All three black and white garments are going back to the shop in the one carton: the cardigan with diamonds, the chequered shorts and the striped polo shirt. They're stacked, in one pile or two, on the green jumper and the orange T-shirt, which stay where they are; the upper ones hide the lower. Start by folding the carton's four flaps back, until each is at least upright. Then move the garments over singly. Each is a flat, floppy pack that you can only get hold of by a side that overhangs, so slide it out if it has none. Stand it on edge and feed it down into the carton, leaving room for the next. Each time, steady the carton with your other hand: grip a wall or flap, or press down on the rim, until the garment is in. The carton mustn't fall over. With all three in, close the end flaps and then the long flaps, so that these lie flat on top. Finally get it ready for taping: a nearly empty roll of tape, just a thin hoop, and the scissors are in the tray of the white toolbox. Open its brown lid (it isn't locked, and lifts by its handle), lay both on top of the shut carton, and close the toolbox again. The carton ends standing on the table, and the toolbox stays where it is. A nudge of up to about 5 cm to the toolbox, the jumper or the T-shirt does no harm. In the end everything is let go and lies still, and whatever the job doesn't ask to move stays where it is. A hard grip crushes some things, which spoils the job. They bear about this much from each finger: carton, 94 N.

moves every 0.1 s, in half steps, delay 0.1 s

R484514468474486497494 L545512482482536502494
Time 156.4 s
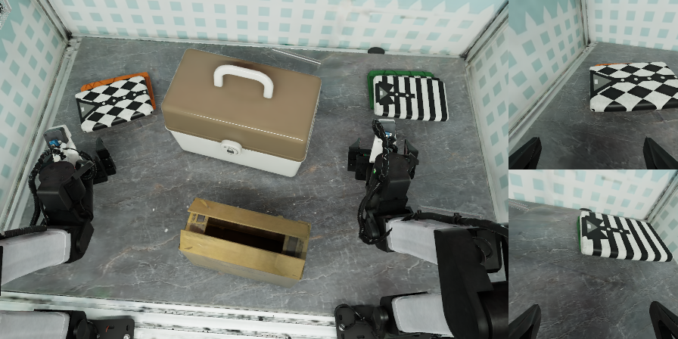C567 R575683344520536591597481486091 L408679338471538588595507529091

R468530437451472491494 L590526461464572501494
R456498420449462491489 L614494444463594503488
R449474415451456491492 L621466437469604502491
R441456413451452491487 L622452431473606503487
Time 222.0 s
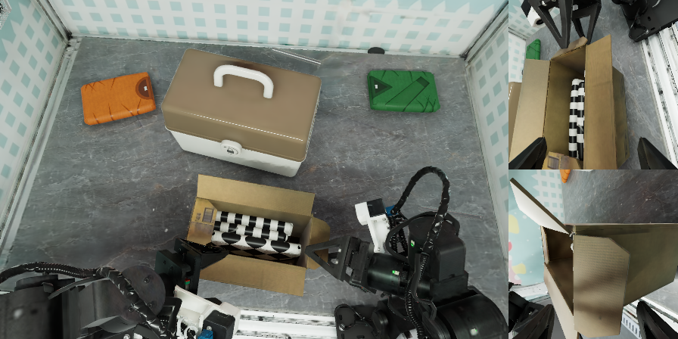C567 R530659277416543533543590493066 L487644265566567533483556419081

R514472530510514501483
R520462531510512499488
R526466532507516493488
R528474534506520487493
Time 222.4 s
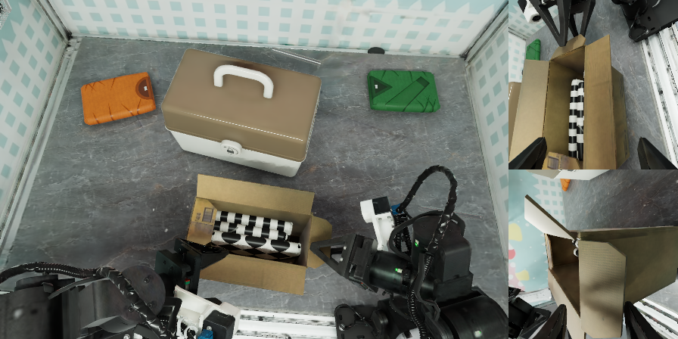C567 R532656279419543540543590489045 L487644265566567533483556419081

R511472524501510474500
R495466520497502463500
R473462521495496459500
R466468528495498461500
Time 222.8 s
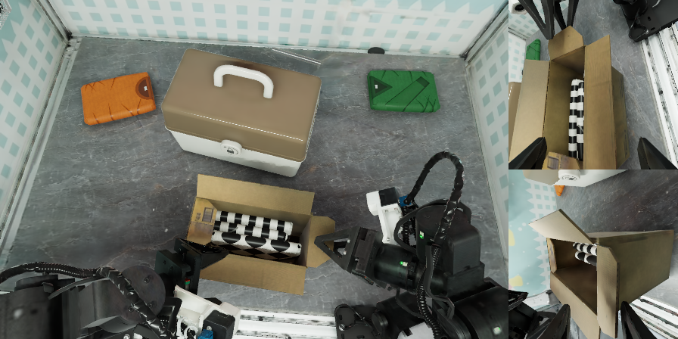C567 R532649280424553538552584487040 L487644265566567533483556419081

R459484535499504466500
R453490538501506474500
R453504536506506483500
R457512535509508491500
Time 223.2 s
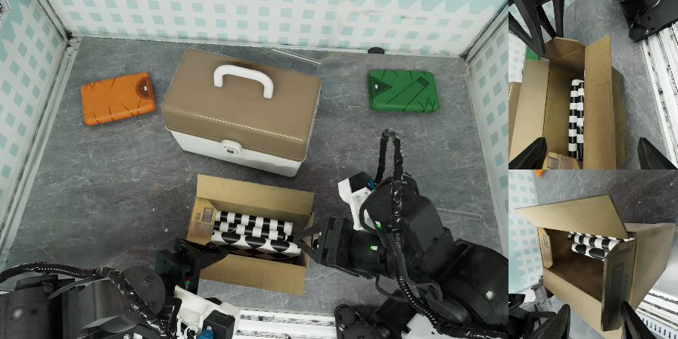C567 R523646280432567528567573488040 L487644265566567533483556419081

R466524530510508497500
R473536525508506497500
R481532522508506499500
R485522522508506499500
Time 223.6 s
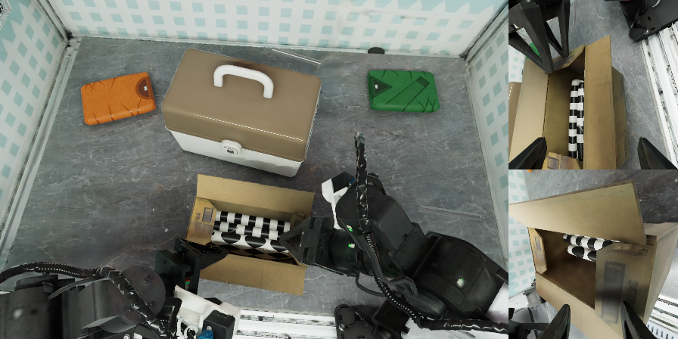C567 R519651281435571527570570487040 L487644265566567533483556419081

R489506523510506501500
R491504521508504501500
R491506519508504501500
R491506519508504501500
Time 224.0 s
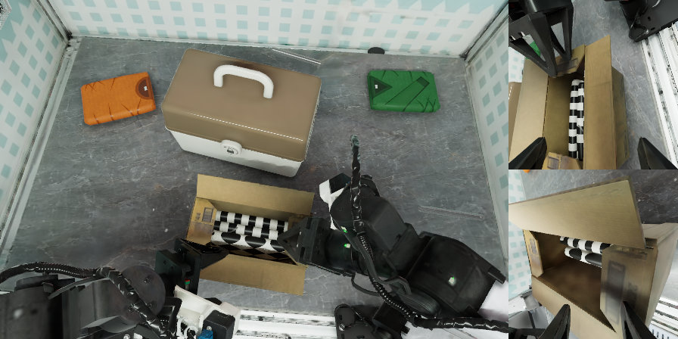C567 R519652282435571528570570486040 L487644265566567533483556419081

R494504517508502501500
R497504510
R499504506
R500504502
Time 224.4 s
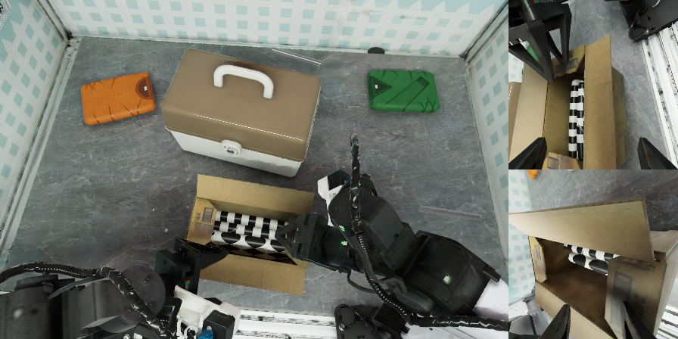C567 R518652284434568532569572488040 L487644265566567533483556419081

R500504498
R502504498
R503504496
R503504496
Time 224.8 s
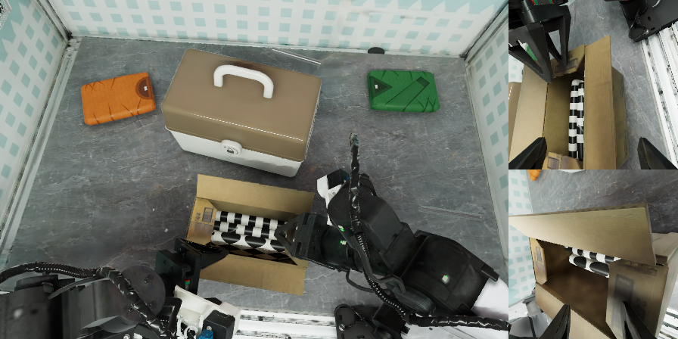C567 R517652284434568532569572488040 L487644265566567533483556419081

R503504496
R503504496
R503504496
R503504496
R498480486500488498500
R493454475503474496500
R490434485512454500500
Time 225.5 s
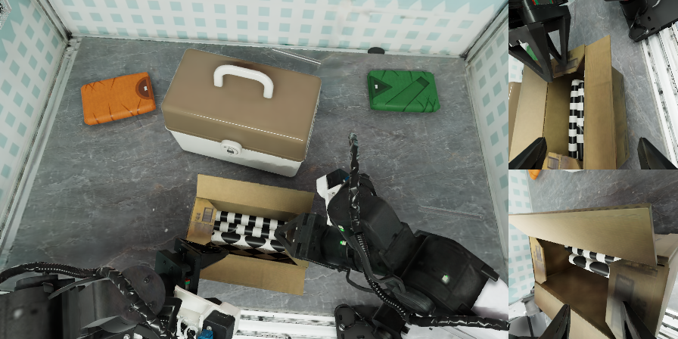C567 R518651283435570530571570491040 L487644265566567533483556419082

R484418498523440509500
R490426517532430514500
R493436523536422515500
R490438527540416515500
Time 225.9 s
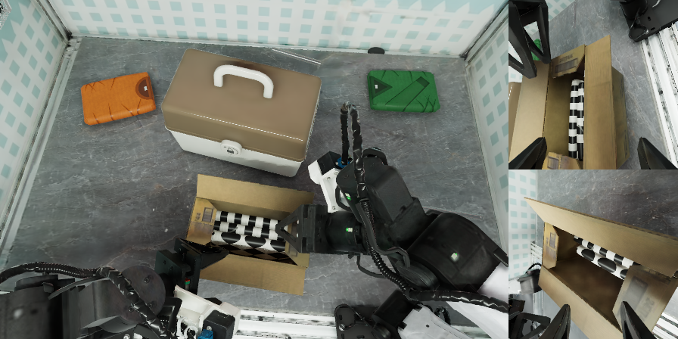C567 R518645286430569521571569512040 L487644265566567533483556419082

R486434528544412518500
R482438528546410520500
R482442528547410522500
R480458528547408522500
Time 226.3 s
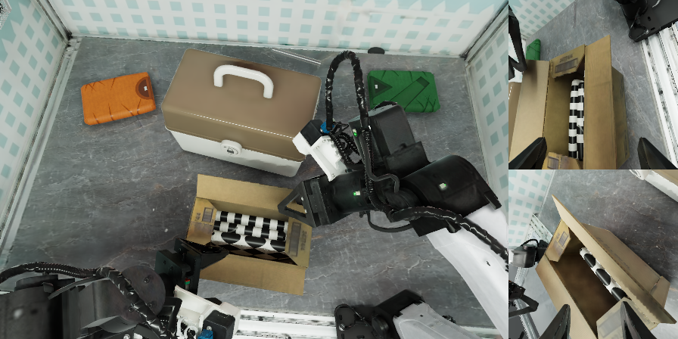C567 R518640297424565502557565551040 L487644265566567533483556419082

R478474527545408522500
R473490537542418522504
R469496548538428521500
R473504537530450520500 L509510511499502496500
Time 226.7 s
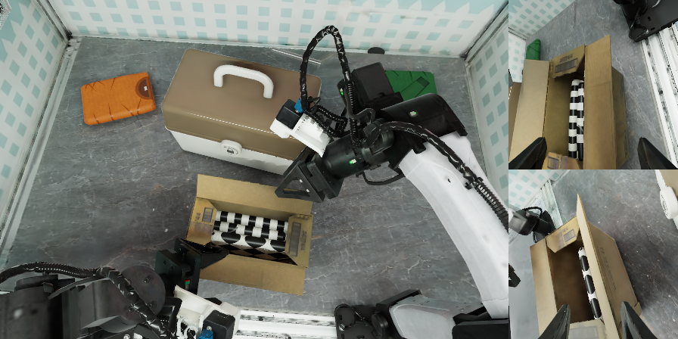C567 R515643305425563482527556578043 L487644265566567533483556419082

R479512523522466519500 L517520520499504492500
R485520490512482516500 L516544530499504496500
R488528472502492514500 L510568534498502502500
R488522454496496512500 L503558527497502506487
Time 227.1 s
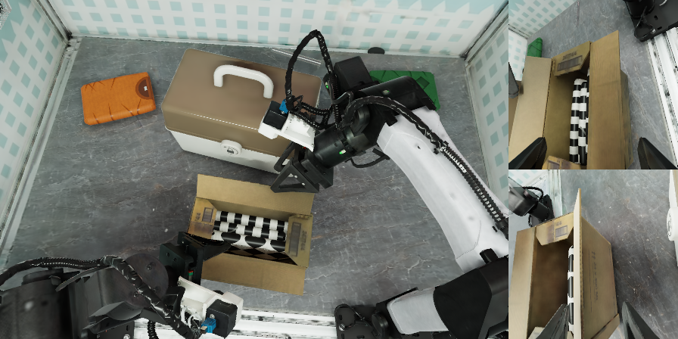C567 R514651307426563475516552584043 L488649269566567533485555418082

R487498444496498512500 L499538520497502506487
R482462453502500512500 L503500508498504500478
R480444467502502512500 L506482501500506498485
R479440473502504512500 L508466497501510496483
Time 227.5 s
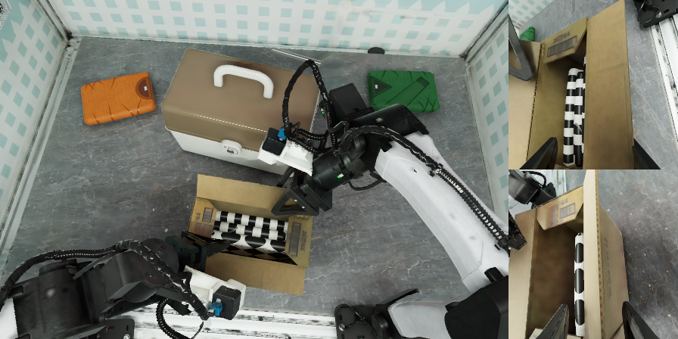C567 R514653299427563473514552584043 L488653272564570533484553417058

R482444471500504512500 L512452502503510496490
R480450465500504512500 L515452520503508494495
R481458459500504512500 L515458536503508496500
R481476457501504510500 L515478552503506496500
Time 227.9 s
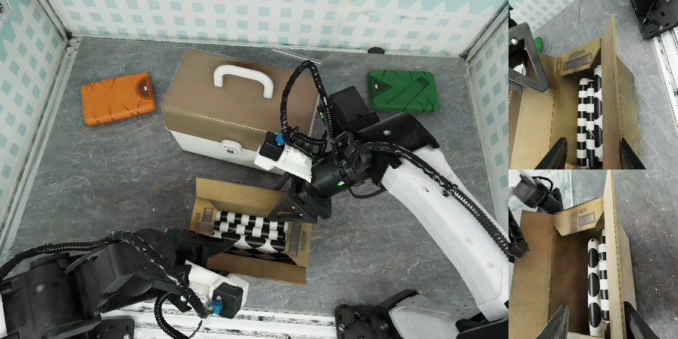C567 R512648294425562475513550586043 L490644275567567532484555418045

R482488455499504510500 L516488559503504496500
R485500458497504510500 L515508554503504496500
R486506466497504508500 L517518553503506494500
R490510472497502506500 L511534540503506496500
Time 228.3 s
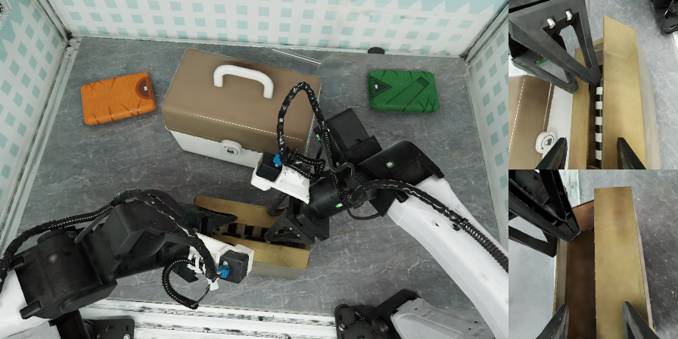C567 R510651287425561476513549586043 L492645284566567532485554417045

R491512464493500505500 L503554535500502502500
R493508463489498505500 L498554530
R495506459482496502500 L492552527501496508500
R496504457476496501500 L489550525502494512500
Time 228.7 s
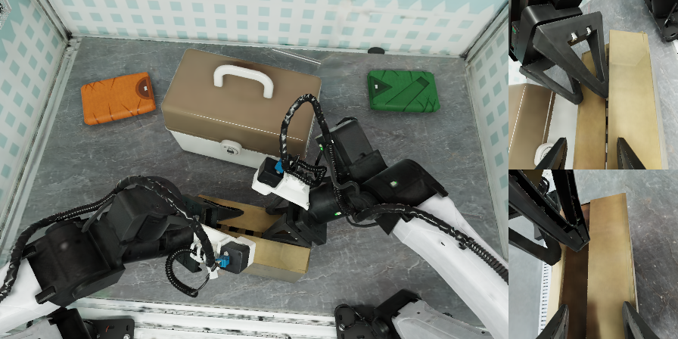C567 R510652289422561484513541590043 L494645286571564529484554418045

R496504453472494500500 L485548522502492512500
R516492438468492498500 L468542516498496518500
R535480422464488495500 L450534510495498522500
R548458424464490495500 L435510516497496520500
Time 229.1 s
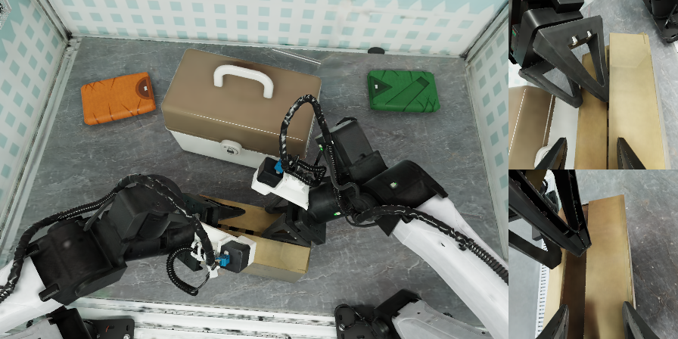C567 R510652289423562483513540591043 L493646286572564528483554418045

R556438429468492498500 L427486519498494516500
R546430458481498504500 L446454509501498504500
R531428482493500509500 L464432501505502495500
R514444484496498512500 L481446487503506492500
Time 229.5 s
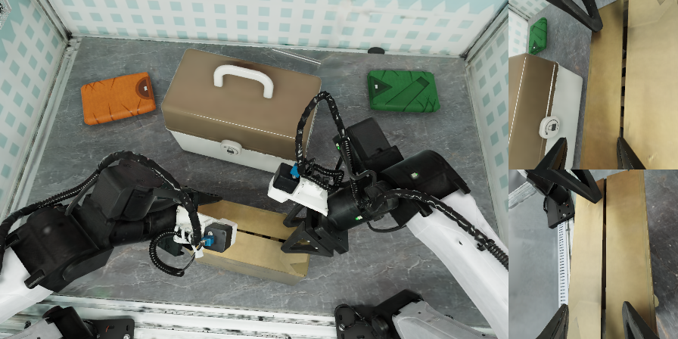C567 R518647283426563476514550586043 L483644293563570534486554417045

R502458484496498512500 L492468483501508494500
R496468483494498511500 L499482480499510496500
R496468487496500512500 L501484480499510496500
R493468491496500512500 L502482482499508494500
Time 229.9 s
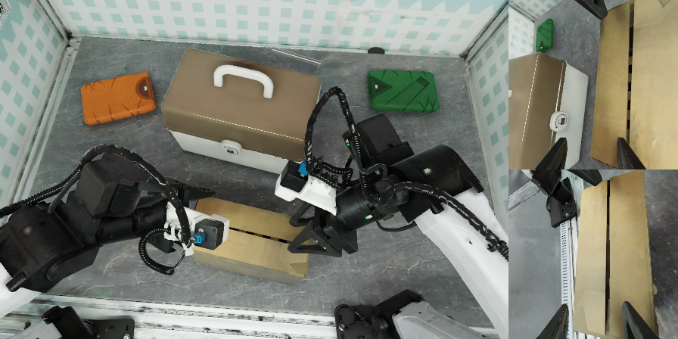C567 R520645282426563475513550586043 L482643292563570535485554417045

R493468491498500512500 L504480484499508494500
R495472493499500510500 L504480486499506494500
R497480496499500508500 L503482490501504494500
R498490498 L501490494
